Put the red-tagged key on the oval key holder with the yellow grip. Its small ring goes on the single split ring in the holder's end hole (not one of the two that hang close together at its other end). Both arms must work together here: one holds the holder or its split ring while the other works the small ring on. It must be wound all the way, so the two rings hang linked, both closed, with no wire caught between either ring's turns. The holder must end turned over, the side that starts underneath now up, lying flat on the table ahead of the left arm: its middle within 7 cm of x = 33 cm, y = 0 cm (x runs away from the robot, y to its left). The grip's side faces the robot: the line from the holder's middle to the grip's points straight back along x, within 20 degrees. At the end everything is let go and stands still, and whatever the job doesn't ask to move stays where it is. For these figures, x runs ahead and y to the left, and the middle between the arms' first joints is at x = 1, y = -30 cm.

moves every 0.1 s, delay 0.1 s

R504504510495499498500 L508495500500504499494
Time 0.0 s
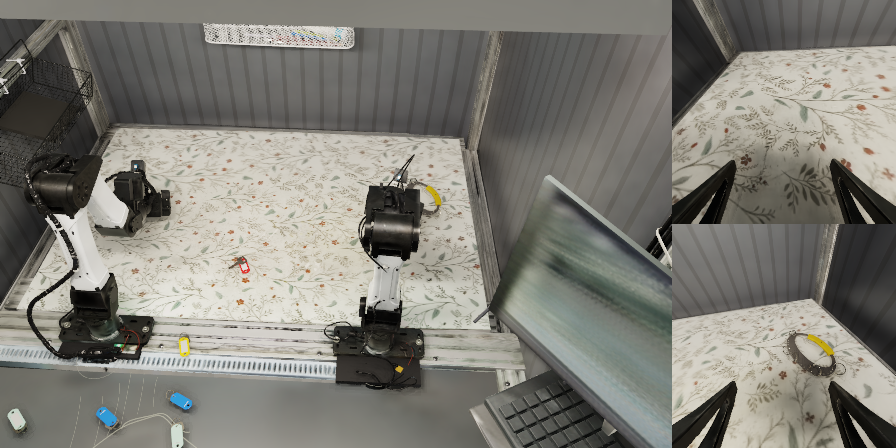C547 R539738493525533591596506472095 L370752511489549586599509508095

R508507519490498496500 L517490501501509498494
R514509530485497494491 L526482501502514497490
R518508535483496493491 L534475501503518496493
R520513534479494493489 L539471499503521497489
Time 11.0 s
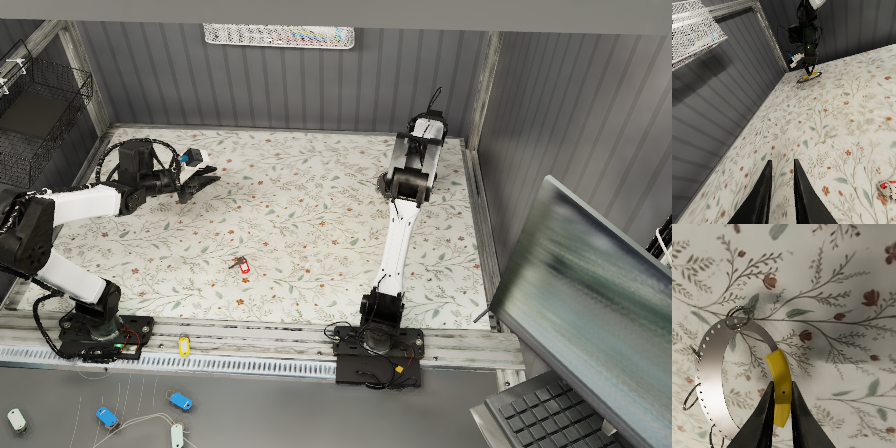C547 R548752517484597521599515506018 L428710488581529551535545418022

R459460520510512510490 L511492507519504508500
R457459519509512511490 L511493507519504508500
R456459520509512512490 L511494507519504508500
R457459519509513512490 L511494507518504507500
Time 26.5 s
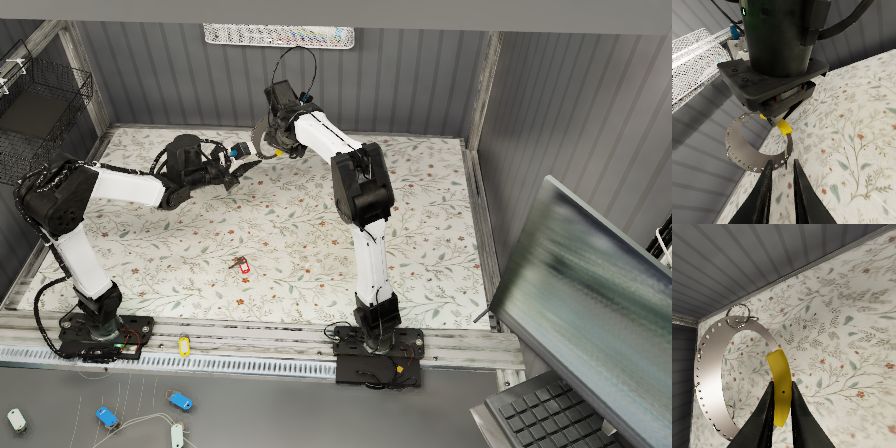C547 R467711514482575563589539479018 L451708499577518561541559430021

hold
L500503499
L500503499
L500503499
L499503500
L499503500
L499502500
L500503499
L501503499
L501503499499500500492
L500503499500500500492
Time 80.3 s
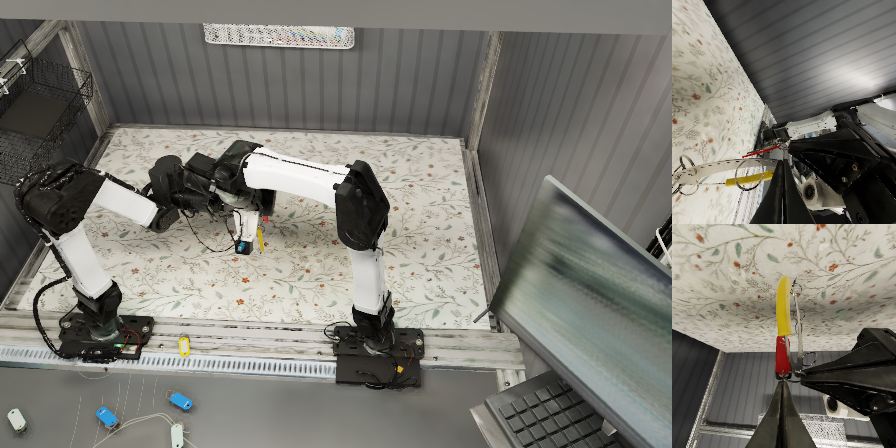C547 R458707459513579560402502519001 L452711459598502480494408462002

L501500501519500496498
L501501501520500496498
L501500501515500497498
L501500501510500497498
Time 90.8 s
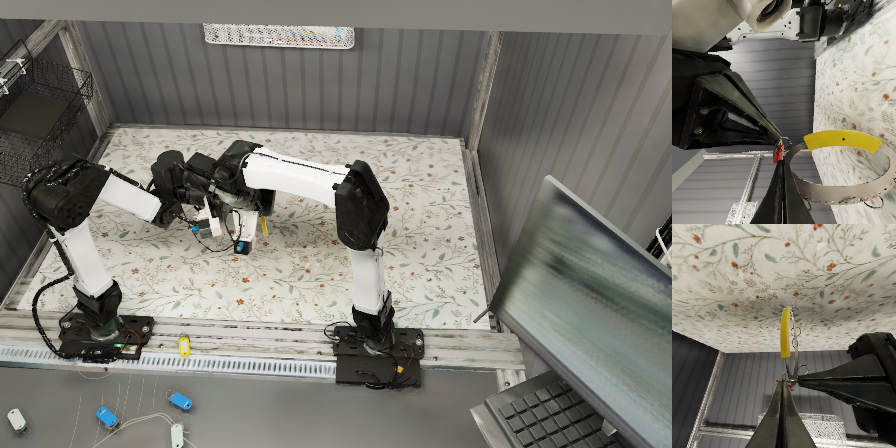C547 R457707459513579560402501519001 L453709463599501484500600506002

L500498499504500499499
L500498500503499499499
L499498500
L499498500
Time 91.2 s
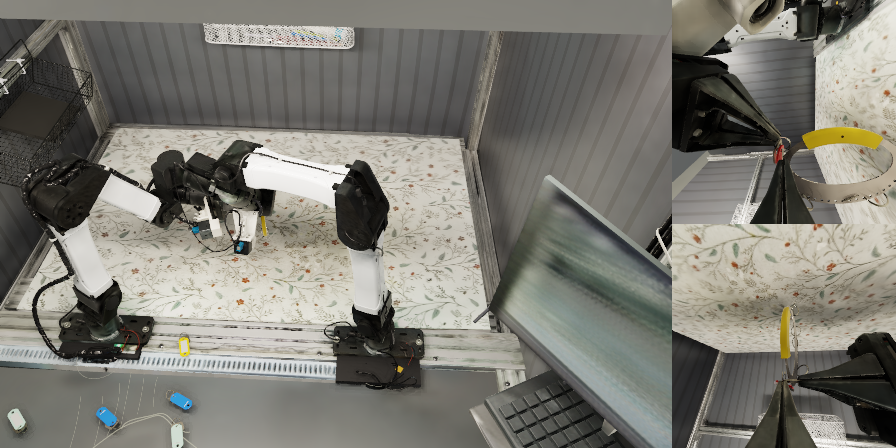C547 R457707459513579560402501519001 L453709463599501484501600509002

L499498500
L499498499
hold
hold
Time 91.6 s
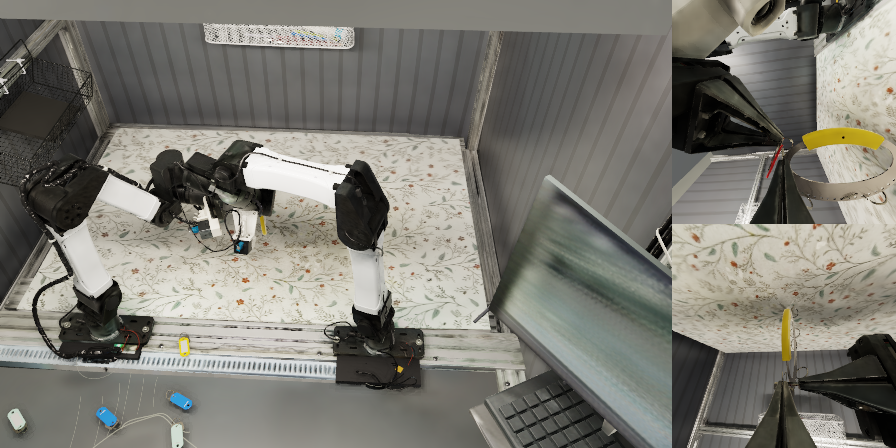C547 R457707459512579560402501519001 L453708463599500484502599511002

hold
L500502500
hold
L500502500499500501499
L500503500498500501499
L500504500496500501499
L500504500496500501499
L500504500496500501499
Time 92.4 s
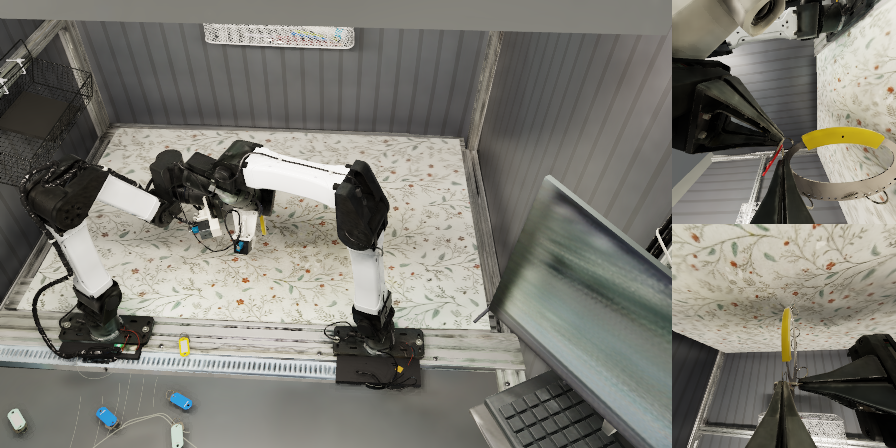C547 R457707459512579560402501519001 L453708463599500484502599511002

L500504500496500502499
L500504500496500502499
L500504500496500502499
L500504500496500501499
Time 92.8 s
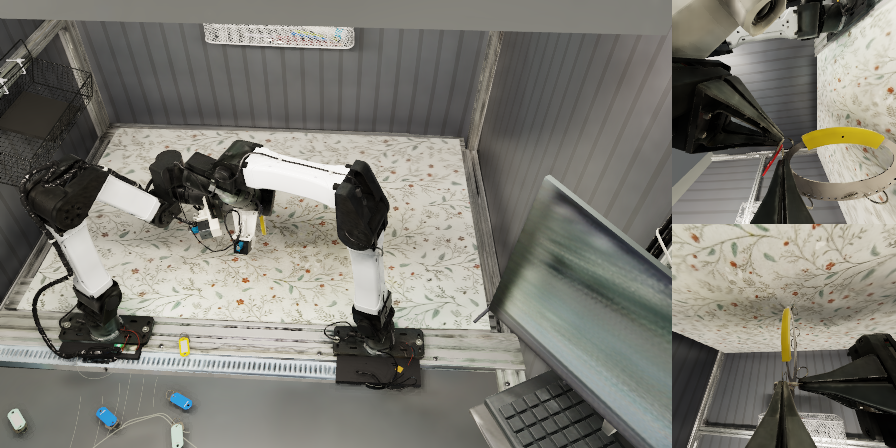C547 R457707459512579560402501519001 L453708463599500484502599511002

L500504500497500501499
L500504500
L500503500
L500503500
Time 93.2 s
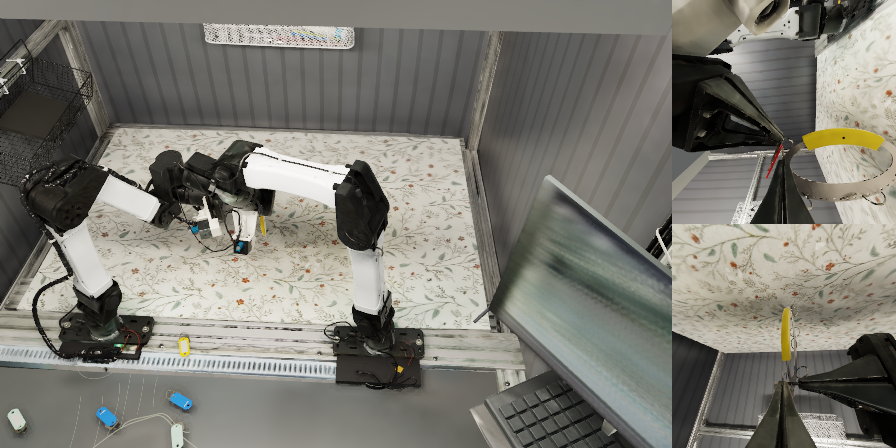C547 R457707459512579560402501519001 L453708463599500484501600508002

L500503500
L500502500
hold
hold
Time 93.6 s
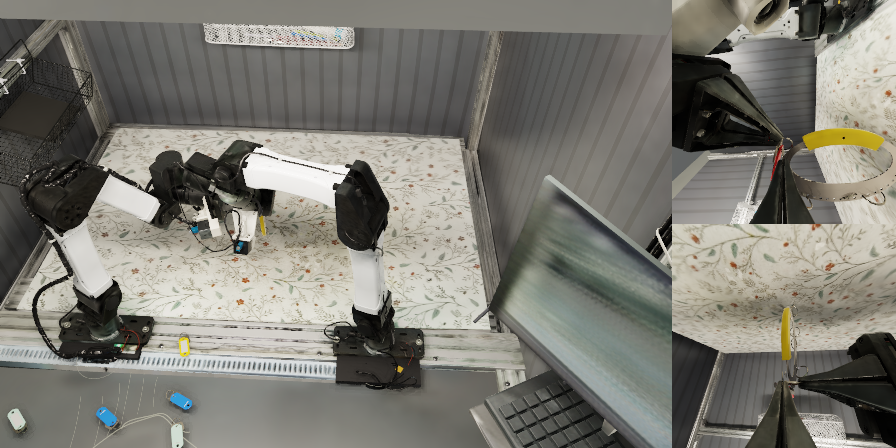C547 R457707459512579560402501519001 L452708463599500484501600508002

hold
hold
hold
hold
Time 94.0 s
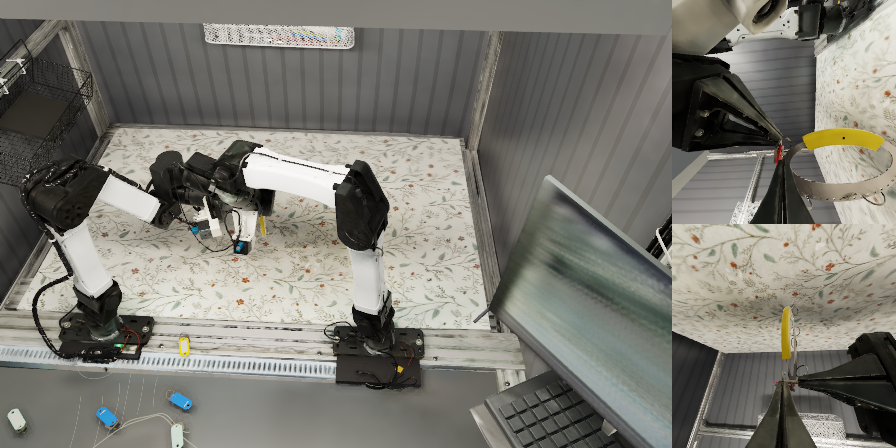C547 R457707459512579560402501519001 L453708463599500484501600508002

hold
R501500501500500500514
R501500501500500500507
hold
hold
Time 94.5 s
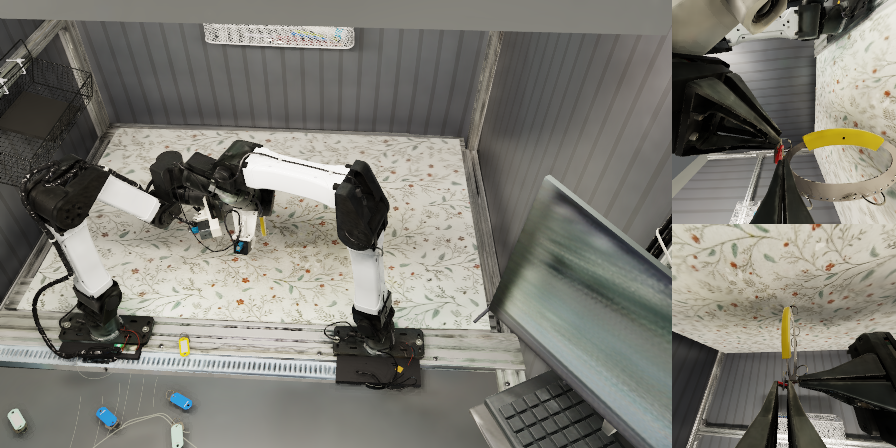C547 R457707459512579560402501519008 L453709463599500484501600507002

hold
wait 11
R500499500500500500506 L501500500497500501499
R500499500500500500506 L502500500495500501499
L502500500489500502499
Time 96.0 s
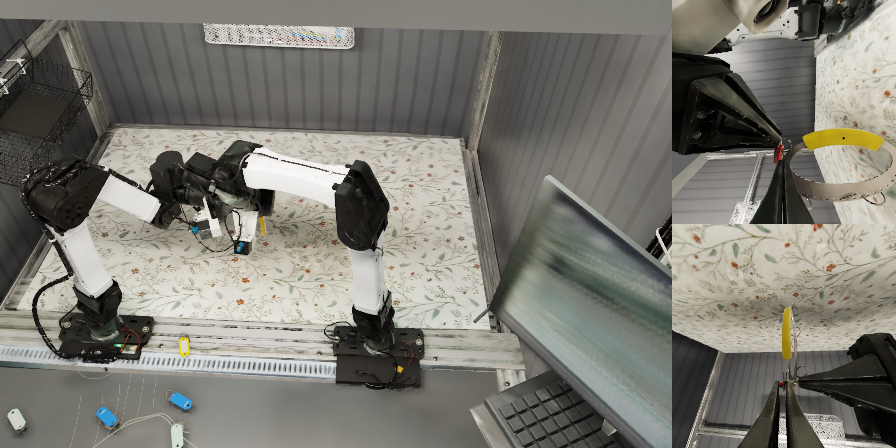C547 R457708459512579560402501519010 L453709463599500484501600507002

L501500500484501503499
L501500500481500504499
L501500501479500504499
L501500501478500504499
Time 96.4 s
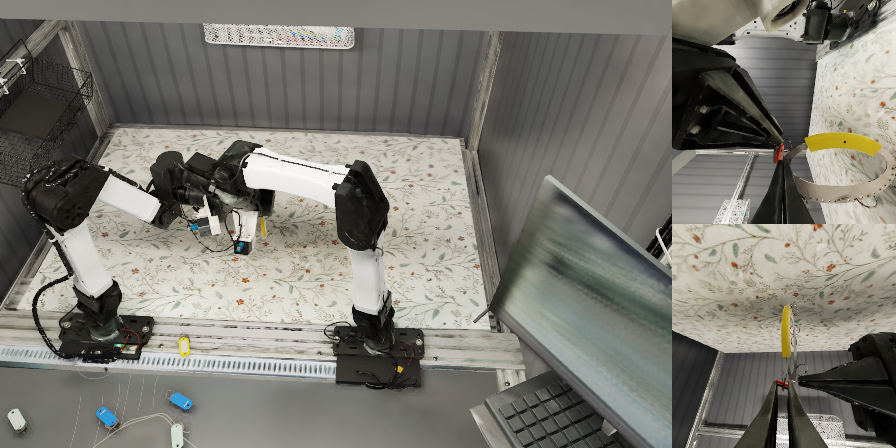C547 R457708459512579560402501519011 L453709463599501484498600495002

L501500500477500504499
L501500500477500504499
L501500500477500504499
L501501500477500504499
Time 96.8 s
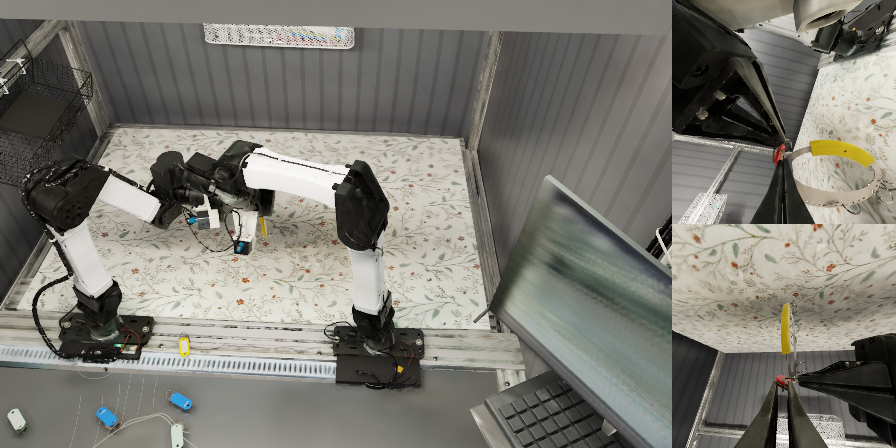C547 R457708459512579560402501519011 L453709463599501484495597477002

L501501500477500504499
L501501500477500504499
L501501500478500504499
L501501500478500504499
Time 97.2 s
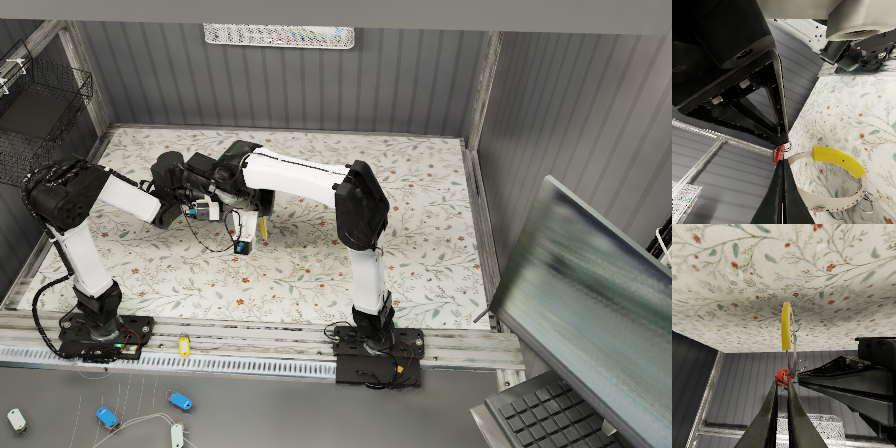C547 R457708459512579560402501519011 L453710463599502484491589455002

L501501500478500504499
L501501499477500504499
L501501499477500504499
L500501499477500504499
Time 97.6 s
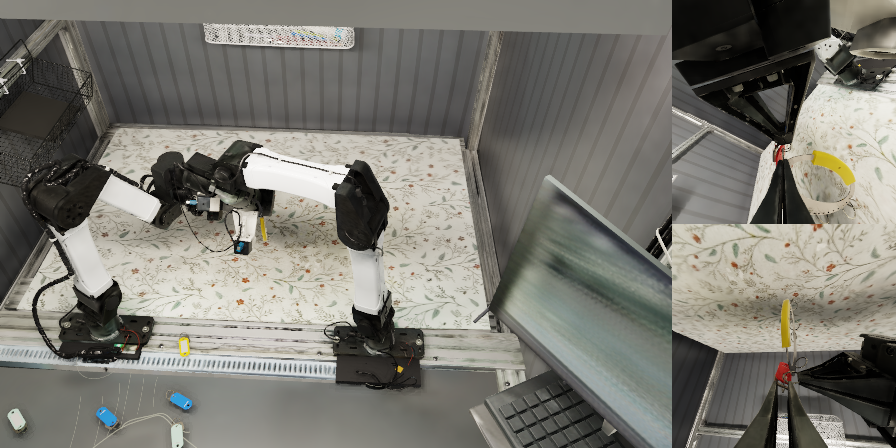C547 R457708459512579560402501519011 L453710463599502484488578438002

L501501499478500503499
L501501499478500503499
L501500499478500503499
L501497499479500503499
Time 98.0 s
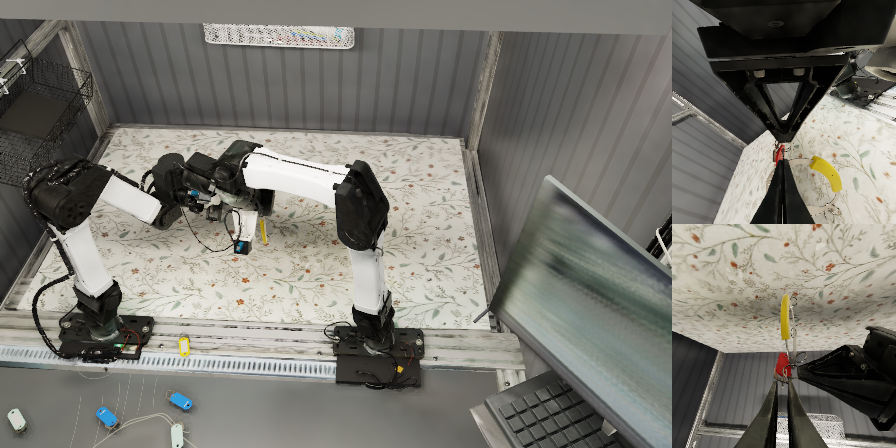C547 R457707459512579560402501519011 L453712463599503483485561422002

L501496499480500502499
L501496499480500502499
L501497498481500502499
L501497499487500501499
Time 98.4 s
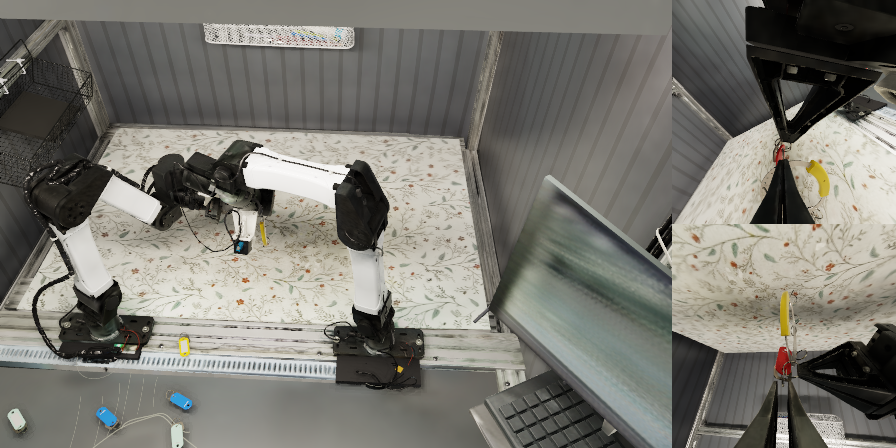C547 R457707459512579560402501519011 L453712463598503483483543411002

L501496499493500500499
L501496500
L501496500
L501496500
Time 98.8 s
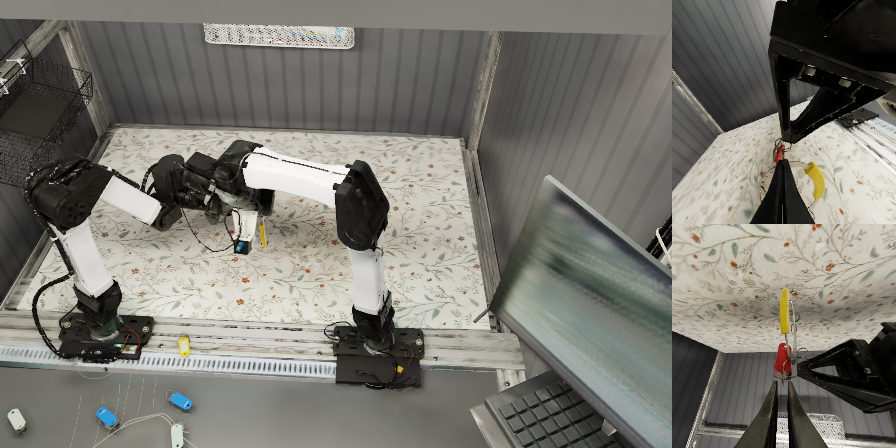C547 R457707459512579560402501519011 L453712463598503483483533407002

L501496500
L501496500
L500497500
L500498500
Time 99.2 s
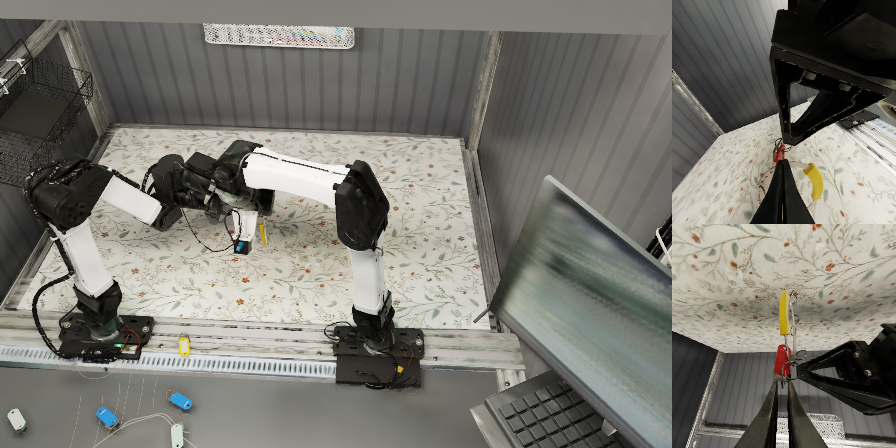C547 R457707459512579560402501519011 L453712463598502483483534408002

hold
hold
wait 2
L500500500494500502499
L500500499488500503499
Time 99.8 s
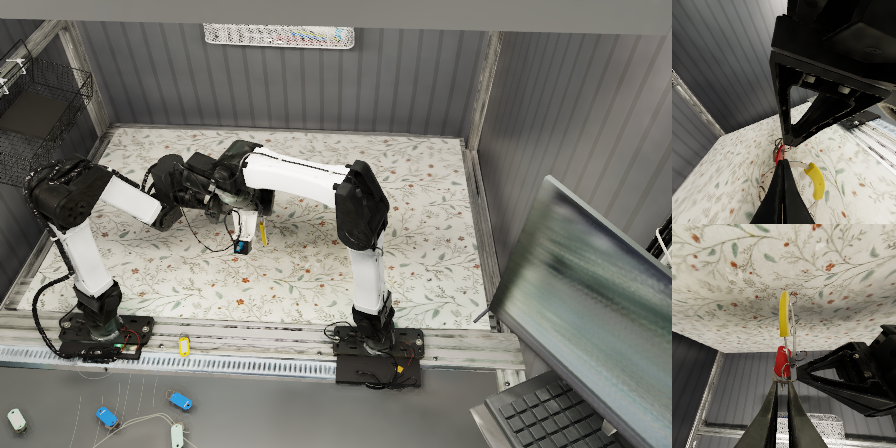C547 R457707459512579560402501519011 L453711463598502483483535408002

L499500499483500503499
L499500498479500504499
L499500498478500504499
L499499498478500504499
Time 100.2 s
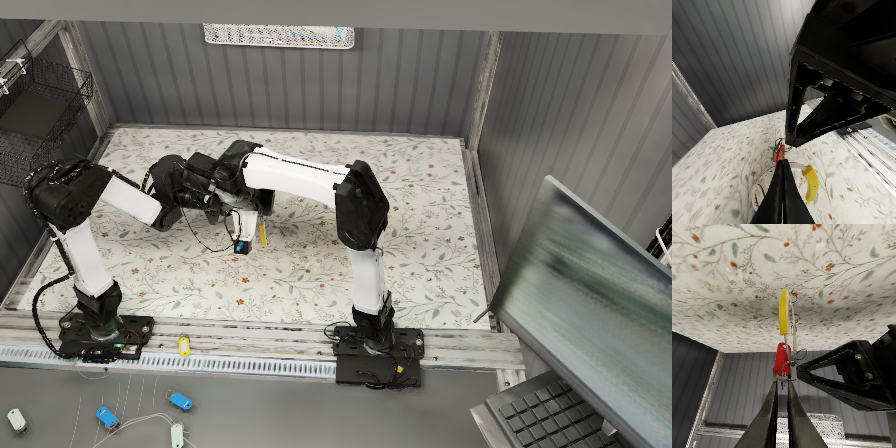C547 R457707459512579560402501519011 L453712462598502483482520404002

L499498497479500504499
L499498497479500504499
L499497497479500504499
L498497497479500504499
